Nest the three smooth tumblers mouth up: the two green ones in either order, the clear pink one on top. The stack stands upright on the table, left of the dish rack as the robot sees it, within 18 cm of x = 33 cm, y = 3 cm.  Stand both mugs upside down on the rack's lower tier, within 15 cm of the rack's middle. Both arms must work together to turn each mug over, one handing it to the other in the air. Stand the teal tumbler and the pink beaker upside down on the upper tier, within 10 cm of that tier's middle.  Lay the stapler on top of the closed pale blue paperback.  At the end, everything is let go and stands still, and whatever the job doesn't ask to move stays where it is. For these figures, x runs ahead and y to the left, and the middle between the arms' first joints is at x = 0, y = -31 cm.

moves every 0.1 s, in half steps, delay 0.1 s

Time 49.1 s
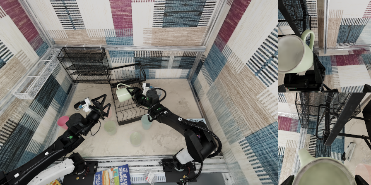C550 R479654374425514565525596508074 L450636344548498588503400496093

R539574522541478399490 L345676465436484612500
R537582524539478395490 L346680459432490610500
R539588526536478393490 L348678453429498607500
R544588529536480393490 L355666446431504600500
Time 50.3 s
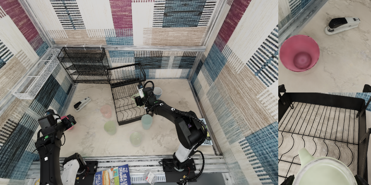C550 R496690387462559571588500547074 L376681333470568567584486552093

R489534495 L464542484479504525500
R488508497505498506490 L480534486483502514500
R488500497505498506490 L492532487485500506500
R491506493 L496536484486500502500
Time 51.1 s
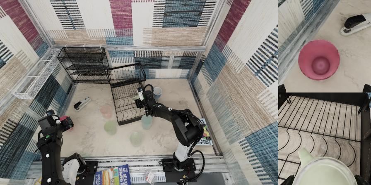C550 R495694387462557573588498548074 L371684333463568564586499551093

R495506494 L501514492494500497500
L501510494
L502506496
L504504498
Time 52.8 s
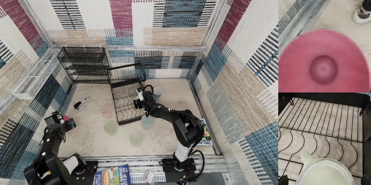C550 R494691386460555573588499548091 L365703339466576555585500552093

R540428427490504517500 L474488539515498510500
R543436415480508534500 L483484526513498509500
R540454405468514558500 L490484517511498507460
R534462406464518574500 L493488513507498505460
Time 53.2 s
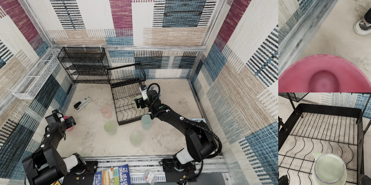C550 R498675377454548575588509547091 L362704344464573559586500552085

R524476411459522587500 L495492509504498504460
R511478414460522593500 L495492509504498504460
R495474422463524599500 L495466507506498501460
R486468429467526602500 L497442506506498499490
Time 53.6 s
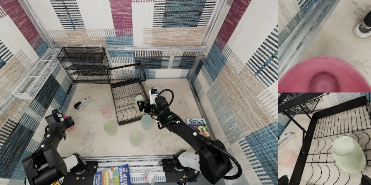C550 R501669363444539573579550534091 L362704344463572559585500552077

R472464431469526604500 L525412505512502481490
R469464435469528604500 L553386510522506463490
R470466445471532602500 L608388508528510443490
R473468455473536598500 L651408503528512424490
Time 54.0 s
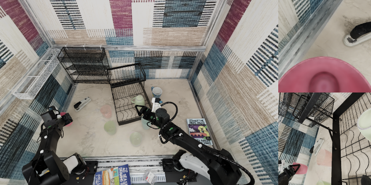C550 R494666349435521573548586518091 L364691346468569565585491551077

R482472468476536587500 L685432497525516415490
R490474479478536577500 L699440498524516411490
R501482492484532556500 L697442498524512413490
R505488493490526537500 L691444501526508413490
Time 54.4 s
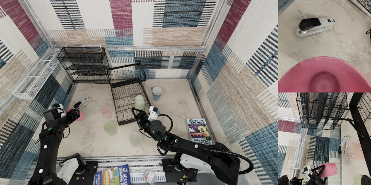C550 R486663340436505577512599504091 L391678348499563578580455538077

R514492502494522521500 L685454499524506413490
R517502506495516509500 L676456505523502415490
R517512510496512500500 L667446514525496417490
R513516509496510498500 L659434522531492416490
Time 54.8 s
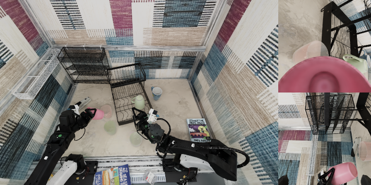C550 R485659339441498581498600501091 L424674346532550581560424524077

R511518507498508496500 L648428528533488416490
R511518505497506494500 L640420533535484416490
R506518503497504494500 L616416533534484422490
R504516502497502494500 L598410531536484424490
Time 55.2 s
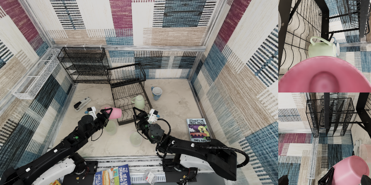C550 R486660340444498583497600501091 L453673346549531581534407515077

R502512502 L563404525533484434490
R502510500 L542408519530486444490
R500510500 L519422510524490461490
R500508500 L505438508517492472490
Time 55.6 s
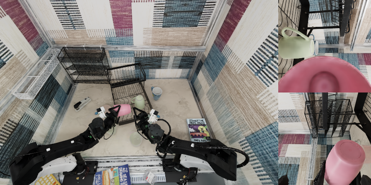C550 R487661340444499583498600500091 L465667349550511586510401507077

L496454504510496483490
L498468502507498489490
L500476502505498491490
L502476500505500493490
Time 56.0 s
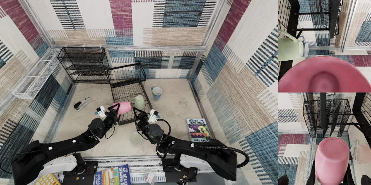C550 R487661340444500583499600499091 L465663350549504587503400503077

L500480502503500494490
L502486500
L502486500
L502488500
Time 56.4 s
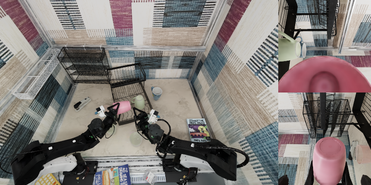C550 R487661340444500583499600499091 L465662350548502588501400502077

L502488500
L502490500
L502494500
hold
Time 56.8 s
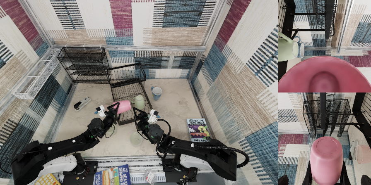C550 R487662340444500583499600499091 L465661350548501588500400501077

hold
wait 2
R488500515
R473500529
R457496547
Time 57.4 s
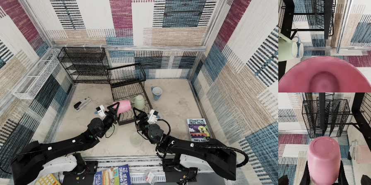C550 R486664340445502583502600498091 L465660350548501588500400501077

R448472558505500508500
R447452562508498513500
R450450560510498515500
R461454549510496513500
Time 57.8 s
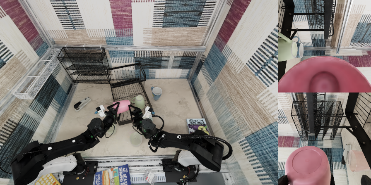C550 R479667349446506584505600496091 L465660350548501588500400501077

R468462538507496511500 L504502498
R478470523505496508500 L504502498
R485472512505498508500 L504500498
R489474505505498508500
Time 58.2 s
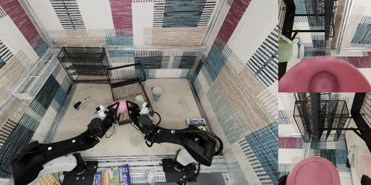C550 R476665355445504584503600497091 L465661350548501588500400501077

R491474505505498508500
R491474505505498508460
R491474505505498508460
R492484505502498504460 L498496500
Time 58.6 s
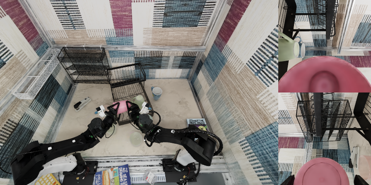C550 R475663355445502583501600499070 L465661350548502588501400502077

R494492503500498502460 L500496500
R496492500500500502460 L500496498
R496492500500500502460 L502496498
R498492500 L502496498
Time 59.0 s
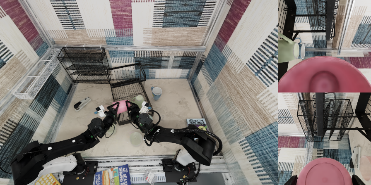C550 R475663355445501583501600500067 L465661350547502588501400502077

R500494502 L502498498
R500496502 L504498498
L504500498
L504500498
L504500498
L504500498
L504500498
L504500498
L504500498
L504500498
L504500498
L504500498
L504500498500502500517
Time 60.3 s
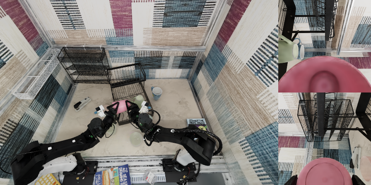C550 R475662355445501583502600500067 L464661351547501588500400501077

L504500498500502500517
L504500498500502500516
R504504498 L489510507498492504500
R504508498503500494490 L481514512496488504500
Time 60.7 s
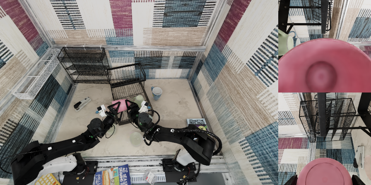C550 R474661356445500583497600498067 L467659348553498585498400499092

R504508496503500494490 L481514512496488504500
R504506496503500494490 L471514489496488504500
R504508498501500494490 L462514464496490504500
R506490517504502485490 L451516441496492504500
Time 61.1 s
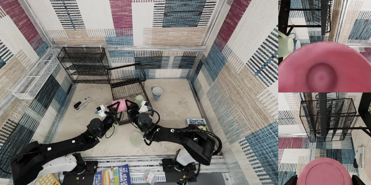C550 R474661356445500583498600499067 L466658348551498586498400499092

R508472535505502475490 L450520429495496507500
R509426563510504461490 L455532455494500523500
R507382580515504452490 L462544482494502539500
R508354588518502442490 L449564514495510567478
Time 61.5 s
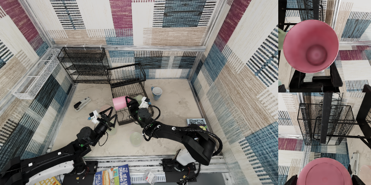C550 R475656363447503585510599502067 L458654337551494586495400496092

R510358589516502430490 L435582529496520587478
R511388595511504418490 L419584535497530597487
R507422602508504409490 L424578527497544597500
R502470610501506399490 L422584525495554599500
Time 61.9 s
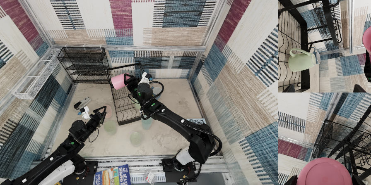C550 R478622380453500588533593518067 L441662346546512588531405496071

R505494614500508395490 L416588523493562599500
R511512617502508393490 L412590526493564597500
R517524619506508393490 L408582524496566593500
R522554622510510390490 L400574525502564590500
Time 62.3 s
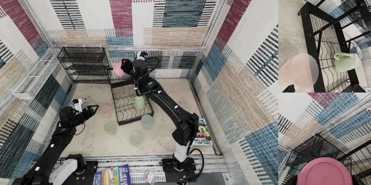C550 R478612401461511591570568521067 L420675355546541579571430496071

R524580624512512390490 L389568533506562590500
R522602608511512400490 L379570538506558588500
R520604592510512410490 L372572541506554586500
R519578560507508433490 L372570541505548580500
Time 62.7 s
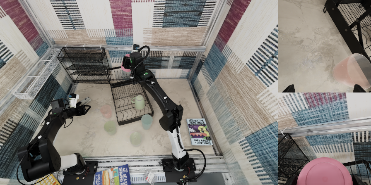C550 R480623421473520594594525522067 L399685364540561569591466477071

R517538540511506454490 L370568541503542578500
R514498521511506477490 L385560535501534566500
R513478511513506490490 L397552532498528557500
R511480507508506497490 L424542519497522543500
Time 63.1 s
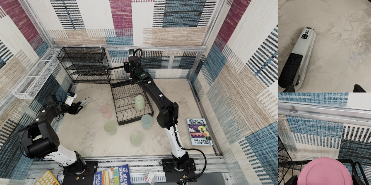C550 R481633427479524595598500522067 L379695372528571565592500460071

R511484507506506501490 L443534512497516530500
R509488505504504502490 L468524502496510517500
R509488505504504504490 L484518498495506509500
R507490505 L490512497496504502500
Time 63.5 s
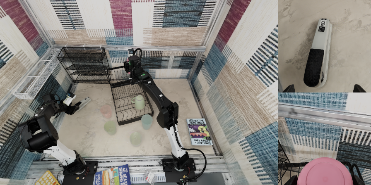C550 R481632427480523595598498521067 L370698375521574563587515453071

R506492503 L494512497
R504496502 L496512496
L496512496
L498510496
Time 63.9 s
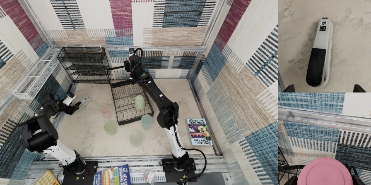C550 R482631427481521596598498520067 L370699375521575563586516452071

L500508496
L504504496
L504502498
hold
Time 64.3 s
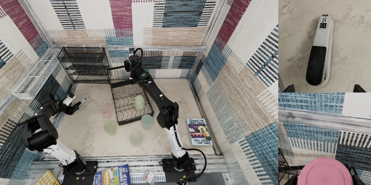C550 R482631428481521596598498520067 L369700375521576562586515452071

hold
hold
hold
R502526502492500499490 L495508509505508506500
R504552504488502497490 L488516517510516513500
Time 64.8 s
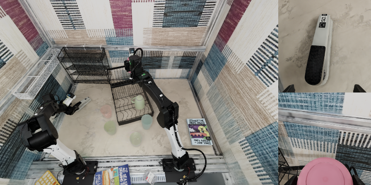C550 R482631428481521596598499520067 L369700375522576562586515452071

R506574503483502496490 L490534535512522519500
R506586501481502494490 L494544551517524524500
R506560497490500497490 L503546560516518520500
R504532496 L509542561514512515500
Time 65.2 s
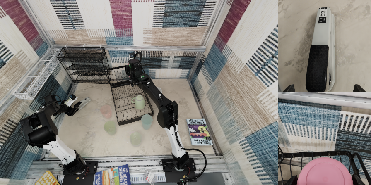C550 R483646429483532593598497518067 L367708379522575562580521445071

R504500496 L512530553511508511500
R503490494 L505520544509502509500
R502490496 L498506532509500509500
R502490496 L494496523507498507500
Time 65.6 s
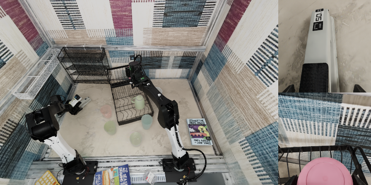C550 R483647428483530594598498518067 L369714384524574562578524442071

R502490496 L496494517505498506460
R502490496 L499496512502498504460
R502492496 L501498510502498504460
R502492496 L501502508502498504469
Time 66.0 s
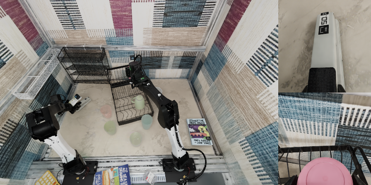C550 R483647428483530594598498518067 L369713385523574564577526442031

R502492496 L501502508502498504471
R502492496 L500502504502498502471
R502492496 L500502502500498502471
R500492496500500500520
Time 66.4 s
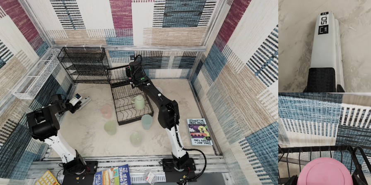C550 R483647428482530594598498519067 L369713386521573565577528443030

R500492496500500500520
R500494496500500500518
R500496498 L500502496
L500502496
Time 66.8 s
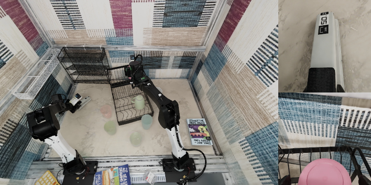C550 R483646428482529594598499519085 L369713387521573565577528443030

R498504500 L502502496
R501490488 L502502496
R504472477 L502502496
R508452465 L501478494
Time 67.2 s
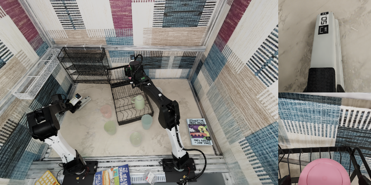C550 R484646428482530594598499519085 L369713387520573565577529443030

R511434456 L501454494500500498490
R510428447496506504500 L520422478506502499490
R507432439491508507500 L538390464514504500490
R510456408476518521500 L571358448526506501490
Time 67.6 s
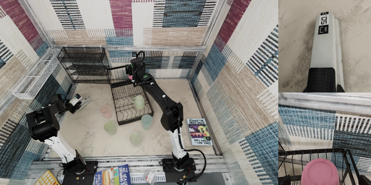C550 R486635422483529594598500518085 L370712384521575563578526443030

R519484379461528531500 L594334443536508502490
R531520350448536540485 L619336444542510501490
R540546337441542547485 L629346443542510499490
R546578332435546548491 L635366445542508497490
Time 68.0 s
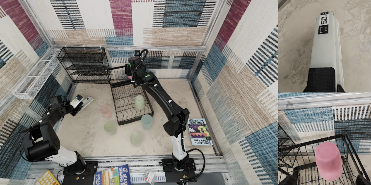C550 R488628403486540590598520507075 L385694372522568570575534444030

R546600334433550548500 L635376449542506497490
R541612342432548544500 L638386454544502497490
R539614349436548541500 L639388462546500497490
R534596369444542536500 L640396474548496495490
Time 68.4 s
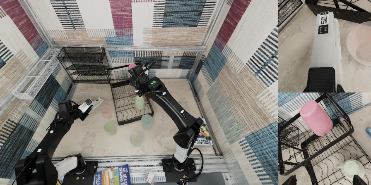C550 R494636377489562578588543479071 L410683359528559576570542442030

R527582384451536534500 L639398482549492492490
R517560414460528525500 L638404497553486490490
R511552434468522518500 L636406507555482488490
R504542461477514507500 L635406521559478483490
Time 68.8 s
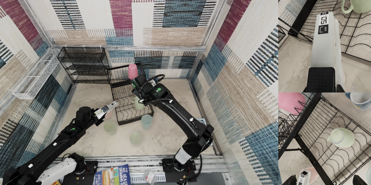C550 R499643361488574566573551455071 L439680350534551579561551440030

R501540476482508500500 L637408533560478479490
R498534484487502495500 L636410543562478475490
R497530488489500493500 L636404547561480469490
R497528490491498491500 L622388547560482463490
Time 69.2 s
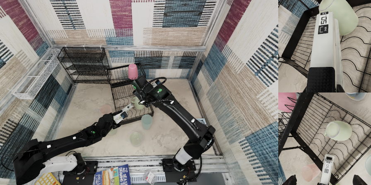C550 R499645358487577562568553449071 L464686349533543584554564446030

R499526492493498491500 L612368546558484459490
R497524494493498491500 L585354539553486456490
R500520498495498492500 L564358531545488457490
R498514500497500494500 L535374524536488462490
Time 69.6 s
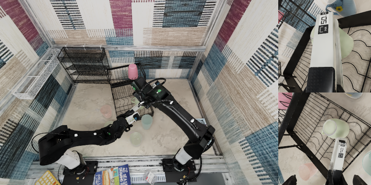C550 R499646356488579561569550448071 L480685352534529590556571456030

R498512504 L518390520528490467490
R498510504 L510402519523490471490
R500508504 L510410517521492473490
R500502504 L512414515519494474490
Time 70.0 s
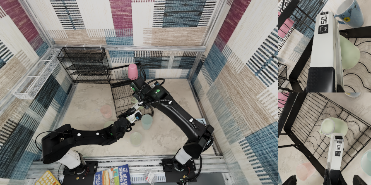C550 R499648356489580559570548447071 L482681354533522592559571462030

L514414515519496474490
R502496504 L511422513517496474490
R502496502 L507440507512498479490
R502496502 L502464502509498487490
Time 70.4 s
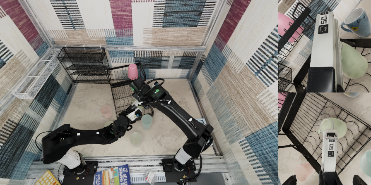C550 R499649356490580559570548447071 L484674356532514594565569467030

R500496502 L500482500503500494490
R500496500 L500490498
L500494498
L500496498
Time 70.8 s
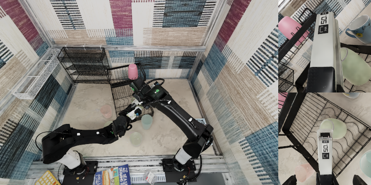C550 R499649356491580559570548447071 L484671356532511594568567470030

L500496498
L500496498
L500496498
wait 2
L502504500
L502506500
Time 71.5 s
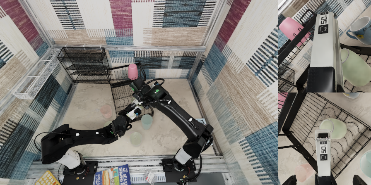C550 R499649356491580559570548447071 L484670356532510594568567470030

L502506500
R500516518 L502504500
R498536534502498500500 L502504500
R496560553 L500504500
R493572563
R487562560
